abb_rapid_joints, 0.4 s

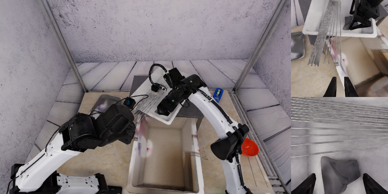R joints 39 124 141 -83 -10 -20, 358 17 254, 22 39 -90, 87 -50 0, 82. L joints -58 62 92 -81 -24 -26, 176 152 351, 64 -27 -72, -40 -92 -1, 12. Camera -150 43 883, 67 9 -74, 9 -100 -4
T_ROB_R: MoveAbsJ [39.3,123.8,140.9,-82.9,-10.3,-19.5], vmax, fine, tool0;
T_ROB_R: g_MoveTo 81.9;
T_ROB_L: MoveAbsJ [-58.0,62.1,91.6,-80.9,-23.7,-26.2], vmax, fine, tool0;
T_ROB_L: g_MoveTo 11.6;

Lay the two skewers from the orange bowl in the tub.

T_ROB_R: MoveAbsJ [36.7,112.6,134.3,-77.7,-15.1,-19.5], vmax, fine, tool0;
T_ROB_R: g_MoveTo 82.2;
T_ROB_L: g_MoveTo 10.9;
